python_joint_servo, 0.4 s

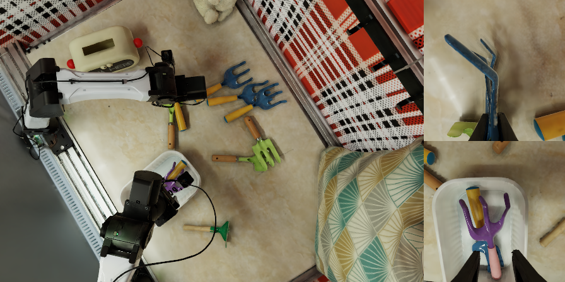R joints 46 89 74 -62 10 37, 246 -92 138, 27 4 -96, 13 -99 -1, 34. L joints -23 128 103 -66 -15 -89, 413 175 43, 11 24 -96, 91 -42 -1, 8. Camera 401 -72 892, 3 5 -100, 85 -52 0
right.servo_j([0.804, 1.549, 1.284, -1.081, 0.168, 0.644])
right.gripper.move(0.034)
left.servo_j([-0.407, 2.226, 1.804, -1.149, -0.265, -1.546])
left.gripper.move(0.008)

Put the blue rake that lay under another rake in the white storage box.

right.servo_j([0.716, 1.691, 1.419, -0.982, 0.199, 0.585])
right.gripper.move(0.035)
left.servo_j([-0.409, 2.204, 1.995, -1.354, -0.264, -1.546])
left.gripper.move(0.000)
